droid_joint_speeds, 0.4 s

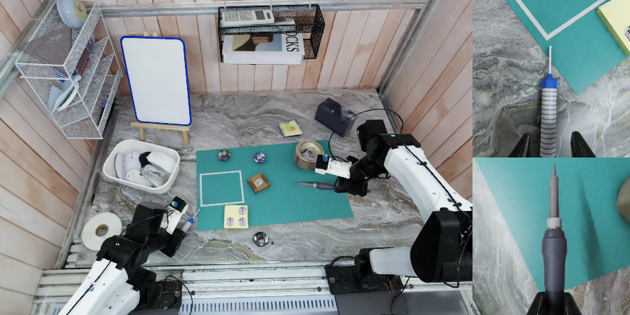R joints -2 76 58 -66 -16 -69, 234 -267 122, 11 28 -95, 92 -38 0, 15. L joints -23 33 18 -41 6 10, 160 215 52, 45 -32 -83, -58 -82 1, 34. Camera -141 43 871, 56 -2 -83, -7 -100 -2

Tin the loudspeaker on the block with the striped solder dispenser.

[0.00, 0.00, 0.00, 0.00, 0.00, 0.00, 1.00, 0.08, 0.08, -0.22, 0.28, 0.05, 0.09, 0.60]
